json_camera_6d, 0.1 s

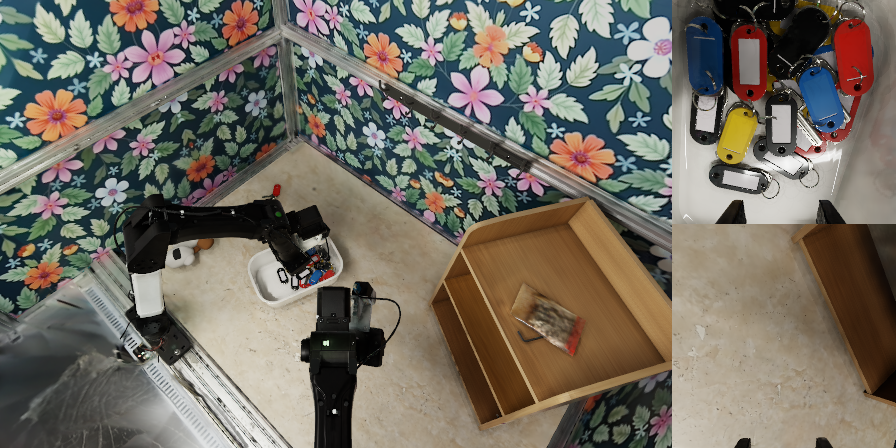R 79 242 797, 50 21 84, 86 -2 -51, 32. L -105 109 1037, 11 48 87, 61 66 -44, 33. Camera 1010, 0 -56 -83
{"right": {"position": [0.079, 0.242, 0.797], "rotation": [0.094, -0.977, 0.192, 0.862, -0.016, -0.506], "gripper": 0.032}, "left": {"position": [-0.105, 0.109, 1.037], "rotation": [0.788, -0.576, 0.219, 0.606, 0.661, -0.442], "gripper": 0.033}}

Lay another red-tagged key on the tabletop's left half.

{"right": {"position": [0.079, 0.242, 0.797], "rotation": [0.094, -0.977, 0.192, 0.862, -0.016, -0.506], "gripper": 0.034}, "left": {"position": [-0.104, 0.124, 1.062], "rotation": [0.788, -0.576, 0.216, 0.605, 0.661, -0.444], "gripper": 0.033}}
